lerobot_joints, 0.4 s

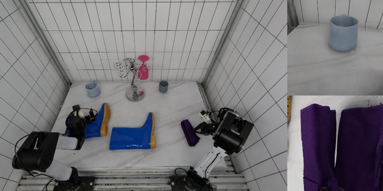R joints -38 112 69 -70 -43 -51, 277 -380 58, 19 70 -68, 14 -71 -69, 8. L joints -4 90 18 58 -14 -5, 386 322 116, 95 19 -23, 20 -98 4, 93. Camera -122 -60 882, 64 0 -77, -1 -100 0
{"right_j1.pos": -38.4, "right_j2.pos": 112.3, "right_j3.pos": 69.4, "right_j4.pos": -69.7, "right_j5.pos": -42.5, "right_j6.pos": -51.0, "right_grip.pos": 9, "left_j1.pos": -3.6, "left_j2.pos": 89.8, "left_j3.pos": 18.3, "left_j4.pos": 57.9, "left_j5.pos": -14.2, "left_j6.pos": -5.4, "left_grip.pos": 100}

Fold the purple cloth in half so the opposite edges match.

{"right_j1.pos": -38.2, "right_j2.pos": 109.6, "right_j3.pos": 68.0, "right_j4.pos": -63.9, "right_j5.pos": -38.3, "right_j6.pos": -48.6, "right_grip.pos": 0, "left_j1.pos": -3.6, "left_j2.pos": 89.8, "left_j3.pos": 18.3, "left_j4.pos": 57.9, "left_j5.pos": -14.2, "left_j6.pos": -5.4, "left_grip.pos": 100}
